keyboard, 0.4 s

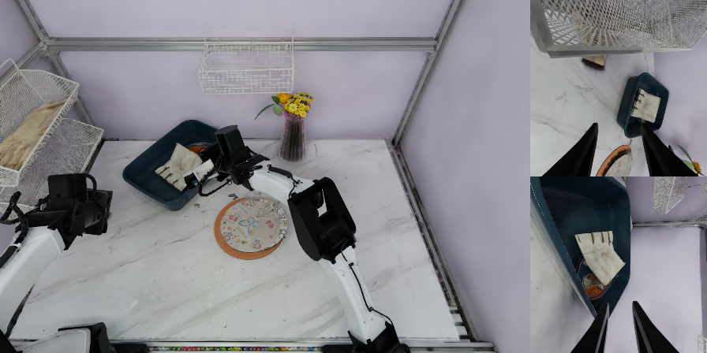R -185 672 637, -67 48 57, -36 -88 31, 29. L -425 663 456, -16 73 67, 17 -65 74, 55. Camera 824, 0 76 64, 100 0 0

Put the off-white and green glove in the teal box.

R> d52 r7 s19 e5 z13
